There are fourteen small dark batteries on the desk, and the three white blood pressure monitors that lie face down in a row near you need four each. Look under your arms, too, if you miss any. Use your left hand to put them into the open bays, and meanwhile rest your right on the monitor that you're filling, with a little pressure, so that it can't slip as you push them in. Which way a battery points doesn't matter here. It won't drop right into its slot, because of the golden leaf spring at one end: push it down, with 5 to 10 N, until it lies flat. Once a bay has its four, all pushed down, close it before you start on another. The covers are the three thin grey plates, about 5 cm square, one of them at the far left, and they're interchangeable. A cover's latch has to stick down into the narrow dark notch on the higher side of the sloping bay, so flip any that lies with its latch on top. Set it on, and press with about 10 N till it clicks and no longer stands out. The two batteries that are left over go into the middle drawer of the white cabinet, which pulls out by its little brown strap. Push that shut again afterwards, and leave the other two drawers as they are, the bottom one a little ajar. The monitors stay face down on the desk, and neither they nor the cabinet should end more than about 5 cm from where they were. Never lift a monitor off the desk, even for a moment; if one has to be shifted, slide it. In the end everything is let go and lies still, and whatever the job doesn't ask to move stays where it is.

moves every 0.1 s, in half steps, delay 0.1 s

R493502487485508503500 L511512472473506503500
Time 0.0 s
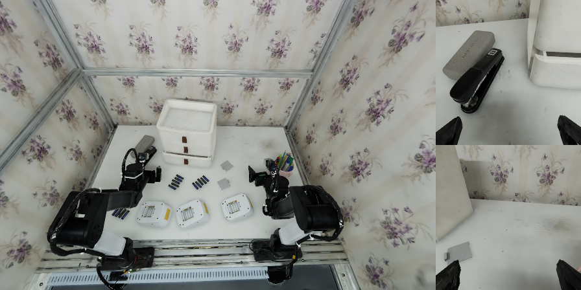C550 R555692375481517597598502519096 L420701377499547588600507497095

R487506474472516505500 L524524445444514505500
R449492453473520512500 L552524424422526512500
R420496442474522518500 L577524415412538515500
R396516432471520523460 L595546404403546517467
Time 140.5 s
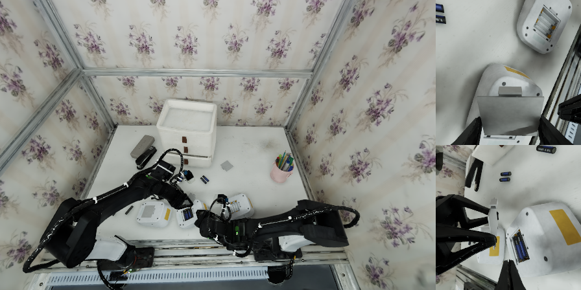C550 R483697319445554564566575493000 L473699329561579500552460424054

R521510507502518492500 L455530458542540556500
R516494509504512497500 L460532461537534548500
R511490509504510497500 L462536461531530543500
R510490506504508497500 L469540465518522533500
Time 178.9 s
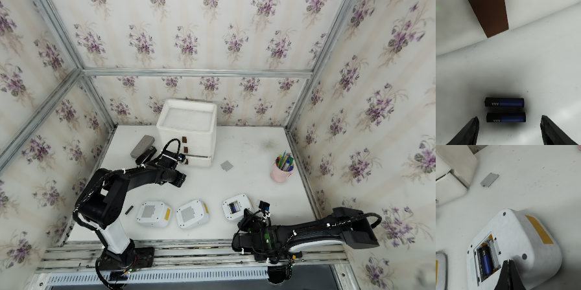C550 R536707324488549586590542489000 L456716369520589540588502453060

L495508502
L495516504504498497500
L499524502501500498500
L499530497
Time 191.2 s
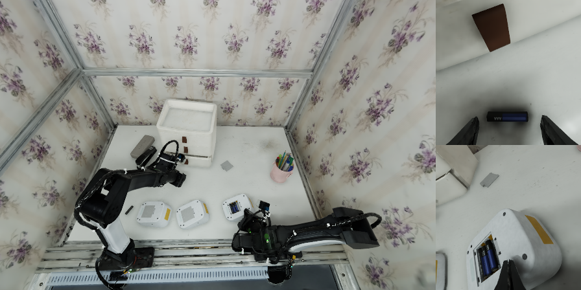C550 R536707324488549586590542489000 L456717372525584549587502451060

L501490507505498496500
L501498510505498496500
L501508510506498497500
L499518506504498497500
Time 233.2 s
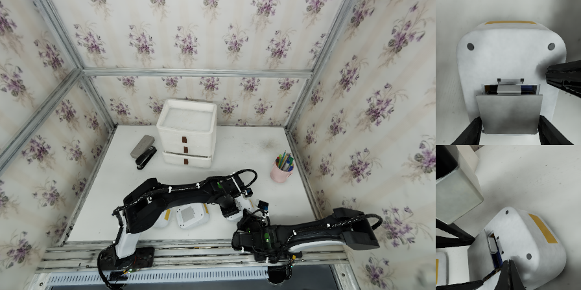C550 R535707324487550586590542490000 L521711328533594511528502404054

R503504499 L505512503
R503504499 L503512502
R503504499 L503512502
R503504499 L502512501
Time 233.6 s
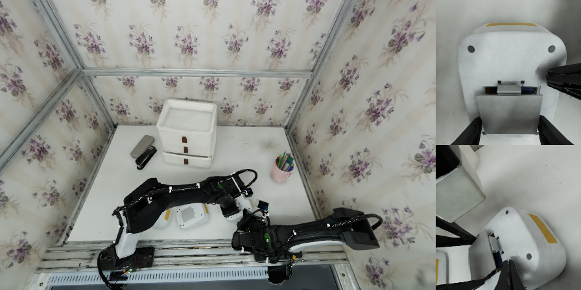C550 R535707324487550586590542490000 L521711328533594511528502404054

R503504499 L502512501
R503504499 L502512501
R503504499 L502510501
R503504499 L500504500
R503504499
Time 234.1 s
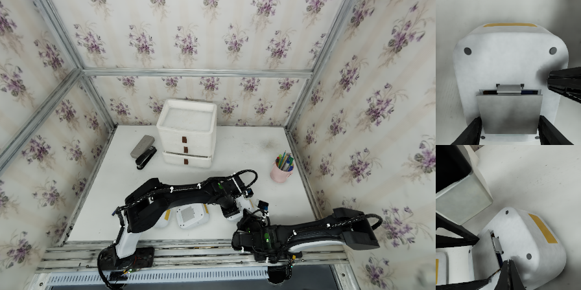C550 R535707324487550586590542490000 L522712328533594511528502404054

R503504499
R503504499 L497486501498502503500
R503504499 L495468502
R503504499 L492474498
R503504499 L489484491
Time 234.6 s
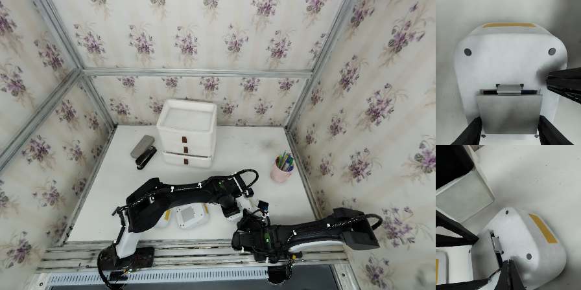C550 R535707324487550586590542490000 L522711328532594511528501404054

R503504499 L489490491
R503504499 L490490494
R503504499 L491488495
R503504499 L491486495
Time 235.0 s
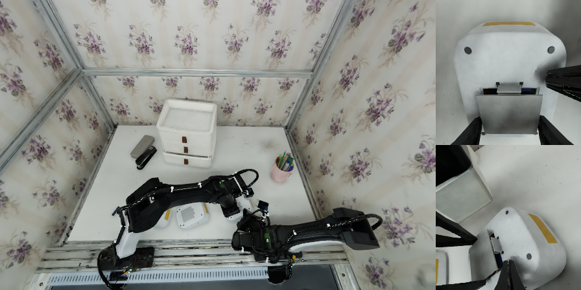C550 R535707324487550586590542490000 L521711328531594510528501404054

R503504499 L494490494
R503504499 L496494495
R503504499 L497494496
R503504499 L498498499
R503504499
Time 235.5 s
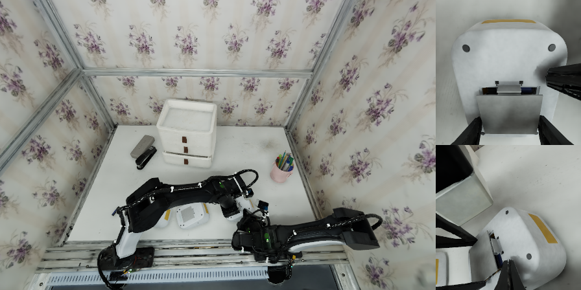C550 R535707324487550586590542490000 L521711327531595510527501404054

R503504499 L498496499
R503504499 L497496496
R503504499 L497496496
R503504499 L497496498
R503504499 L497496498
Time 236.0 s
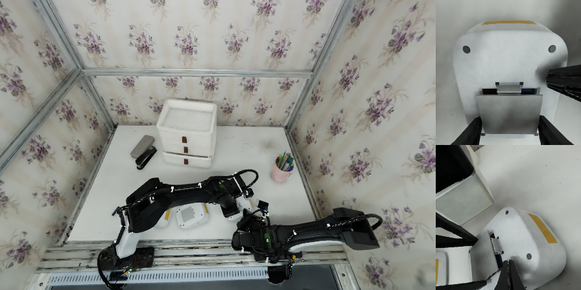C550 R535707324487550586590542490000 L521711328531594510528501404054

R503504499 L497496498
R503504499 L496496495
R503504499 L496494495
R503504499 L494494494
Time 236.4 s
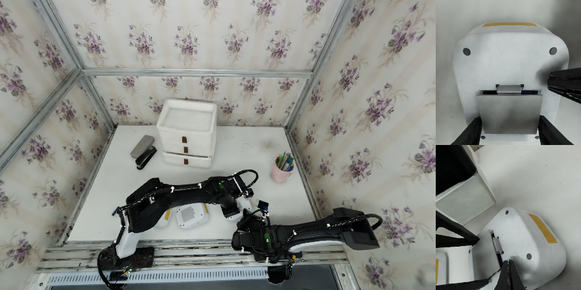C550 R535707324487550586590542490000 L522712328532594511528502404054

R503504499 L495494497
R503504499 L495496497
R503504499
R503504499
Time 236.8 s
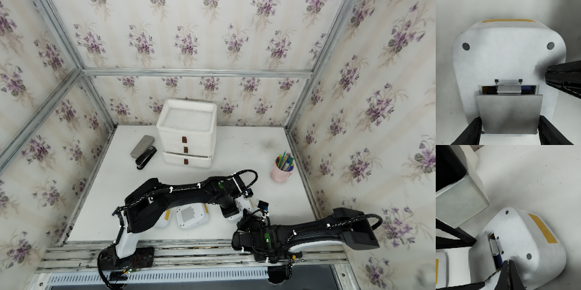C550 R535707324487550586590542490000 L521711327532594510527501404054

R503504499
R503504499
R503504499
R503504499
R503504499
R503504499 L503498502498498499500
R503504499 L503498504497500498500
R503504499 L503502502
R503504499 L505504503
R503504499 L505506503
R503504499 L507506504
R503504499 L507508504
R503504499 L505508503
R503504499 L505506503
R503504499 L507506504
R503504499 L505506503
R503504499 L505506503
R503504499 L505506503
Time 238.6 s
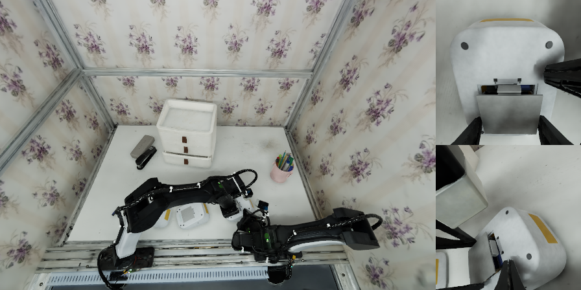C550 R535707324487550586590542490000 L521711327532594509527500404054

R503504499 L505506503
R503504499 L505506503
R503504499 L505506503
R503504499 L503506499
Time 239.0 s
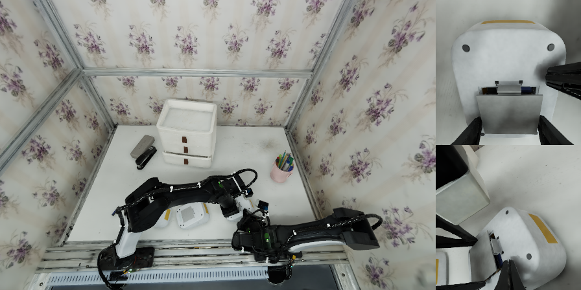C550 R535707324487550586590542490000 L521711327533594509527500404054

R503504499 L501504498
R503504499 L499502497
R503504499
R503504499
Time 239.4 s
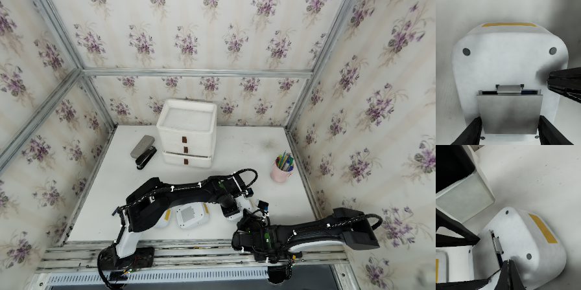C550 R535707324487550586590542490000 L522712328533594509527500404054

R503504499
R503504499
R503504499
R503504499
R503504499 L495486502502498501500
R503504499 L492470507504496500500
R503504499 L490474501
R503504499 L490480494502498501500
R503504499 L490482494
R503504499 L488482498
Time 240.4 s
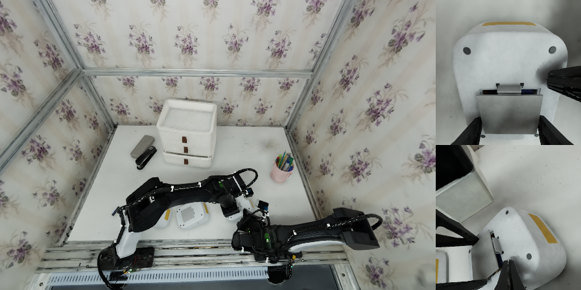C550 R535707324487550586590542490000 L521711328532594509527500404054

R503504499 L488482498
R503504499 L488480498
R503504499 L489484499
R503504499 L491488500
R503504499 L495494502
R503504499 L498498503
R503504499 L498498503
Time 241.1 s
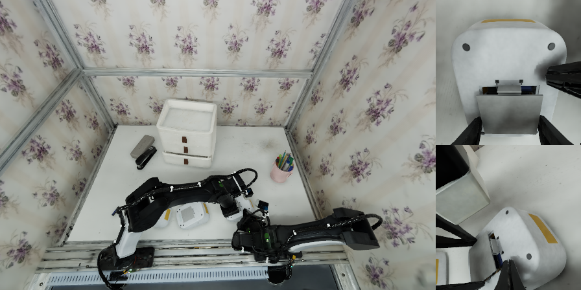C550 R535707324487550586590542490000 L521711327532595508527499404054

R503504499 L498498503
R503504499 L498498503
R503504499 L498496503
R503504499 L498496503
R503504499 L496496503
R503504499 L496496503
R503504499 L498496503
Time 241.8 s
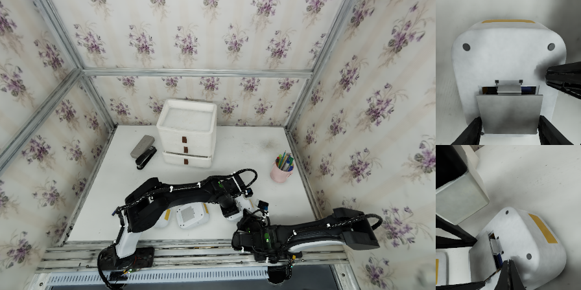C550 R535707324487550586590542490000 L521711327532594509528499404054

R503504499 L499498502
R503504499
R503504499
R503504499
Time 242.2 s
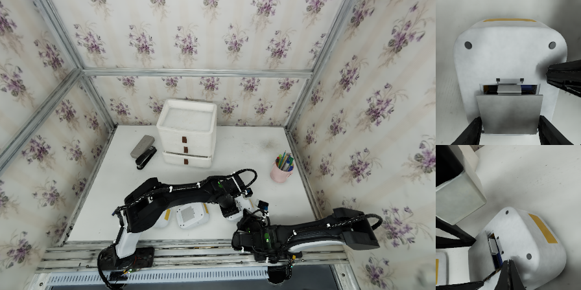C550 R535707324487550586590542490000 L520711327532594509528500404054

R503504499 L502500501
R503504499 L503500499
R503504499 L504502500
R503504499 L504506500
R503504499 L506508501
R503504499 L506508501
R503504499 L506508501
R503504499 L507508499
R503504499 L505508498
R503504499 L505508498
R503504499 L504508500
R503504499 L503510502
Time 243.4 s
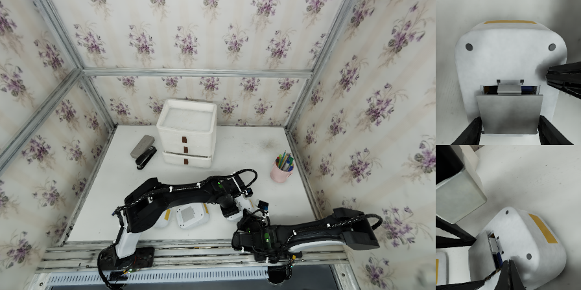C550 R535707324487550586590542490000 L521711328532594510528501404054

R503504499 L502510501
R503504499 L500510500
R503504499 L500508500
R503504499 L500508500
R503504499 L500508500
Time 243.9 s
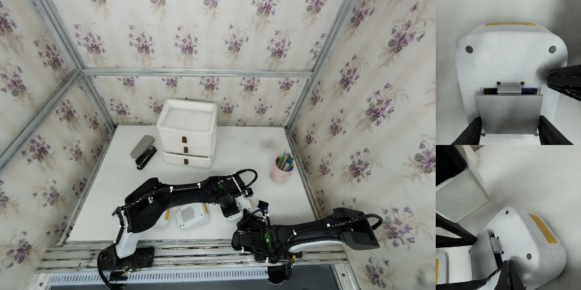C550 R535707324487550586590542490000 L521711328533594510528501404054

R503504499 L498504499
R503504499 L498502499
R503504499 L497502498
R503504499 L496502500
R503504499 L496502500
R503504499
R503504499 L497502498
R503504499 L497502498
R503504499
R503504499
R503504499
R503504499
R503504499
R503504499
R503504499 L500482504502502501500
R503504499 L503462511505502498500
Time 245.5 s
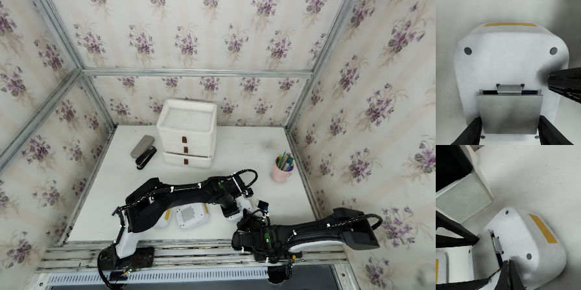C550 R535707324487550586590542490000 L522712328533594510528501404054

R503504499 L499470502503502499500
R503504499 L495484493501502498500
R503504499 L498486495
R503504499 L499484497
